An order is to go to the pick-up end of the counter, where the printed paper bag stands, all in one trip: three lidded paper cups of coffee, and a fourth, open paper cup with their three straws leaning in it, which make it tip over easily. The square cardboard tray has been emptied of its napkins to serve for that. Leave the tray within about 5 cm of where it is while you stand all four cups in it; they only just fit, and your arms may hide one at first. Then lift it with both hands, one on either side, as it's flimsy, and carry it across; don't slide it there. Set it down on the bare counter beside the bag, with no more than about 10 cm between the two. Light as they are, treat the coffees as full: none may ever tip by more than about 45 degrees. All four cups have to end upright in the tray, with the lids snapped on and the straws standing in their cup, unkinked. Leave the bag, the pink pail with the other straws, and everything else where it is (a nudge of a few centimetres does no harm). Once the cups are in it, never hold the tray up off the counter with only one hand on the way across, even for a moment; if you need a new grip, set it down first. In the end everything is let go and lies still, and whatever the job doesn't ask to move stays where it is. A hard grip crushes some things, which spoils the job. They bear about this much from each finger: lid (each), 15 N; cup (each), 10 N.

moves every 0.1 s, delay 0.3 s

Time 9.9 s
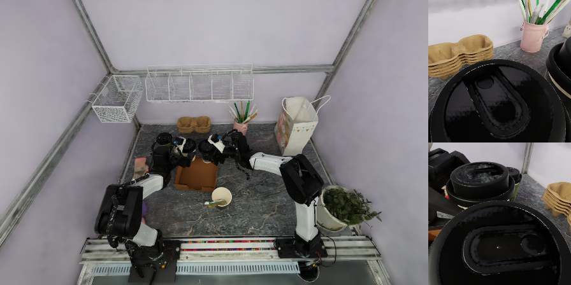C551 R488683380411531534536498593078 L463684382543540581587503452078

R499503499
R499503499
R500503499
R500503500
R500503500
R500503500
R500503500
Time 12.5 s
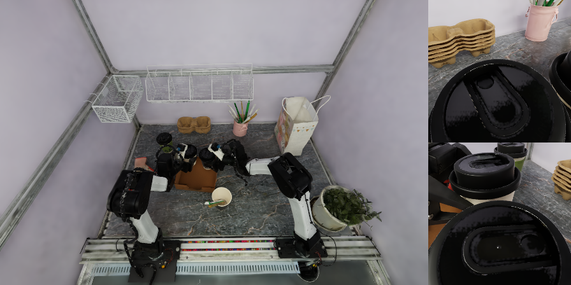C551 R488699380411532534536499593078 L462698384542540582588504453078

R501506499 L502512494
R500504500 L501506496
L501502498
hold
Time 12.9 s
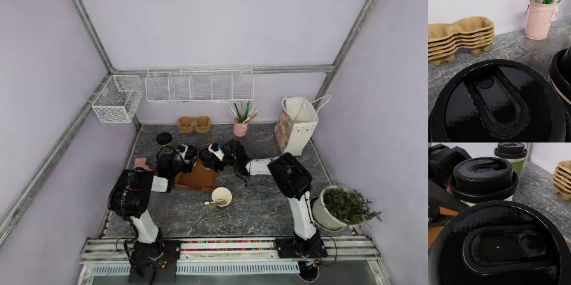C551 R488700380411531534536499593078 L463700383542541581588503453078

hold
hold
R500501500499501500511 L501501499500501500510
R500501500499500500511 L500501500500500500510
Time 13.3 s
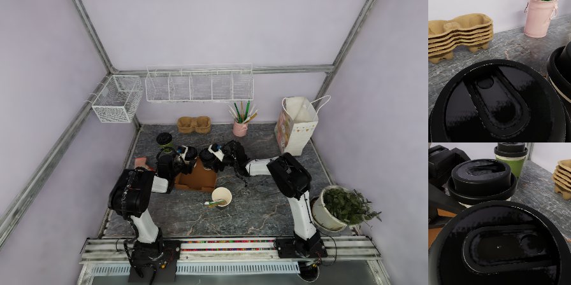C551 R488700380411531534536499593078 L463700382542541581588503452078

R500501500500500500507 L500501500500500500506
hold
hold
hold
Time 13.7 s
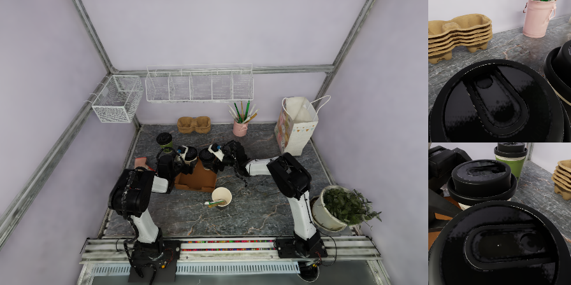C551 R488700380411531534536499593088 L463701382543541581588503452087

R513494494 L495497489498501500500
R526487488499499500500 L491494479
R543481477499497499500 L483491467498502500500
R553471469499496499500 L476486462
R561471460500494499500 L463486468500500500500
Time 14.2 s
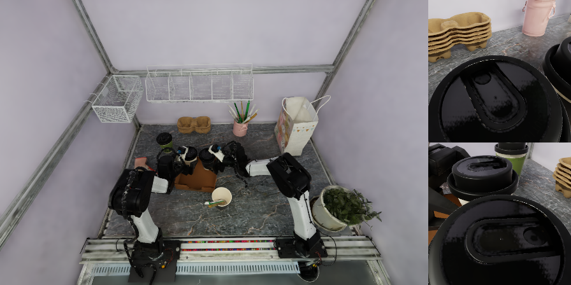C551 R489702378412532534535499594088 L463702380544542580587502451087

R561474452501492499500 L455489475499500500500
R557478442500489500500 L449490500499498500500
R552480435499487501500 L451492517499499500500
R541477431501486504500 L454492534499498500500
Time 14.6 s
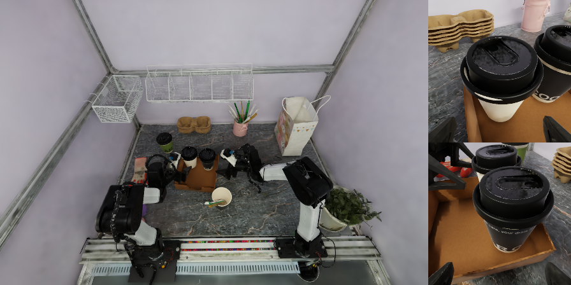C551 R506699368412536532534501594088 L453698370542542580588502452087

R533474429502486506500 L453490544500496500500
R513479428503490506500 L456491548500494499505
R498484429503494505500 L458491551500493499505
R484496436500496503500 L466490544500493499500
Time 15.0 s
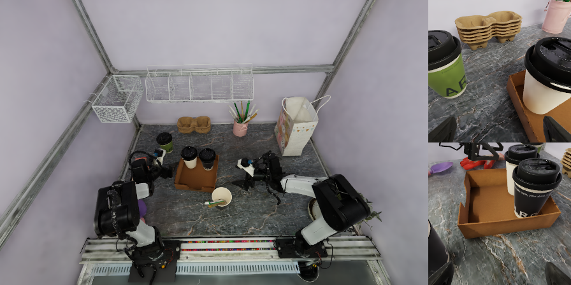C551 R523693349410535525527500596088 L435696376537542583591502458087

R478503448498498501500 L471489536501494500500
R486502476498503500500 L480492520500495499500
R495499496499505500500 L486496510499496499500
R501492508501506501500 L490498503498496499500
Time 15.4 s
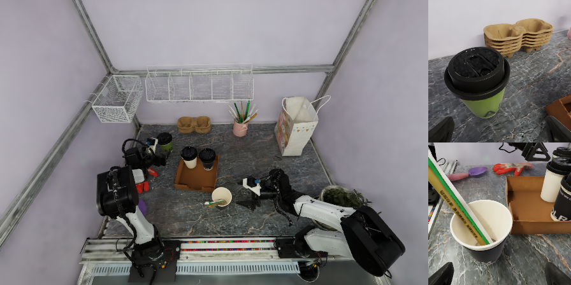C551 R522691325406531516516498599088 L424694392532540586593504463092

R502491508502505502500 L492498503498497499500
R501491505502503502500 L492497503498497499500
R501491504502502502500 L492497503499497499500
R501493503 L493496503499497499500
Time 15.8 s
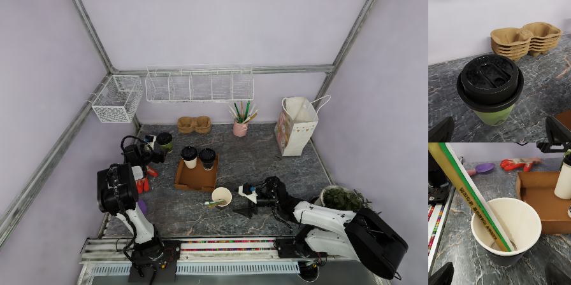C551 R519693320407533515516500599088 L422693395531540586593504464092

R501496502 L495497502
R501498502 L497498501
L499498501
hold
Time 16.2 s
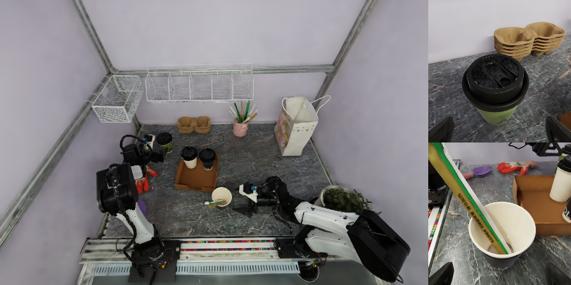C551 R519691321407532518518499598088 L420693395530541586594503466092

L500498500
L500498500
L500498500
L500498500
